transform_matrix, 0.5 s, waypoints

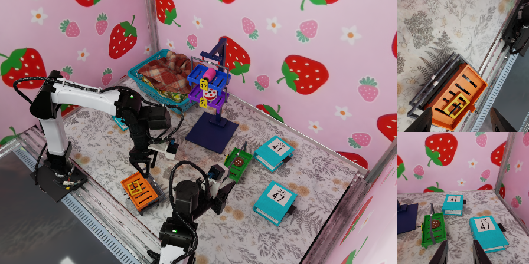R 252 -274 228, 98 -9 -17, -10 -100 0, 29. L 159 -17 151, -26 -39 -88, -78 -46 44, 66. Camera -173 -534 1025, 49 43 -76, 65 -76 -1
right matrix: 0.170 -0.095 0.981 0.252 -0.015 -0.995 -0.094 -0.274 0.985 0.002 -0.171 0.228; gripper: 0.029
left matrix: 0.574 -0.775 -0.263 0.159 -0.798 -0.458 -0.392 -0.017 0.184 0.435 -0.881 0.151; gripper: 0.066

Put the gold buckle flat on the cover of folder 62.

right matrix: 0.171 -0.095 0.981 0.252 -0.015 -0.995 -0.094 -0.273 0.985 0.001 -0.171 0.228; gripper: 0.030
left matrix: 0.858 -0.511 -0.049 0.136 -0.511 -0.842 -0.171 0.004 0.046 0.172 -0.984 0.144
